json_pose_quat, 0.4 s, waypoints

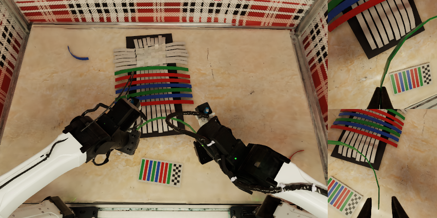R 218 -110 164, 58 24 -78, 39 -92 1, 31. L 222 102 124, 27 -22 -94, -38 -92 10, 1. Camera -2 8 859, 40 -1 -92, -1 -100 1
{"right": {"position": [0.218, -0.110, 0.164], "rotation": [0.061, -0.924, -0.190, -0.327], "gripper": 0.031}, "left": {"position": [0.222, 0.102, 0.124], "rotation": [0.083, 0.967, -0.184, 0.154], "gripper": 0.001}}

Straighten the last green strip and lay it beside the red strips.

{"right": {"position": [0.215, -0.108, 0.142], "rotation": [0.055, -0.925, -0.188, -0.325]}, "left": {"gripper": 0.000}}
